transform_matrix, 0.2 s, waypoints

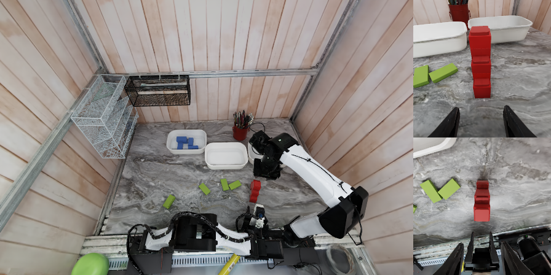R 214 -189 198, 3 2 -100, -25 -97 -2, 44. L 112 -161 67, 92 -24 -30, -26 -96 -3, 51. Camera -121 48 897, 63 0 -78, -3 -100 -2
right matrix: 0.967 -0.254 0.029 0.214 -0.255 -0.967 0.016 -0.189 0.024 -0.023 -0.999 0.198; gripper: 0.044
left matrix: 0.287 -0.261 0.922 0.112 -0.104 -0.965 -0.241 -0.161 0.952 -0.026 -0.304 0.067; gripper: 0.051

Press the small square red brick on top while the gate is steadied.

right matrix: 0.966 -0.253 0.056 0.212 -0.255 -0.966 0.034 -0.188 0.046 -0.047 -0.998 0.210; gripper: 0.045
left matrix: 0.267 -0.255 0.929 0.107 -0.097 -0.966 -0.238 -0.159 0.959 -0.026 -0.282 0.078
